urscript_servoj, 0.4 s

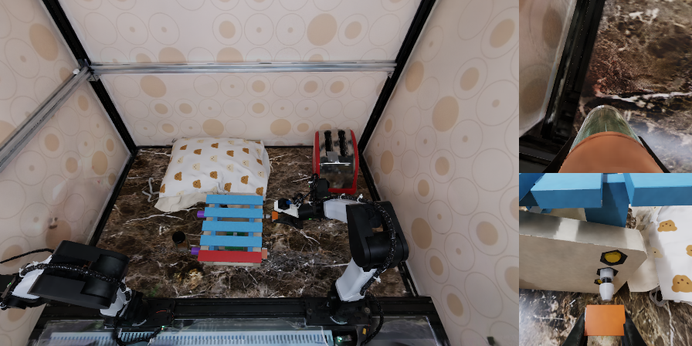R joints 7 96 44 -14 -56 -74, 296 -126 88, 13 86 -49, 98 -4 19, 31. L joints 85 72 34 -43 27 69, 95 503 60, 46 11 -88, 23 -97 0, 52. Camera -151 -56 866, 64 -1 -76, -1 -100 0
servoj([0.1256, 1.6701, 0.7728, -0.2429, -0.9849, -1.2890]) # right
rq_move(172) # right
servoj([1.4791, 1.2502, 0.5977, -0.7435, 0.4666, 1.2049]) # left
rq_move(117) # left

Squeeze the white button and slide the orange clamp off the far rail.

servoj([0.1256, 1.6709, 0.7728, -0.2429, -0.9849, -1.2890]) # right
rq_move(186) # right
servoj([1.4845, 1.2495, 0.5976, -0.7414, 0.5257, 1.2111]) # left
rq_move(133) # left
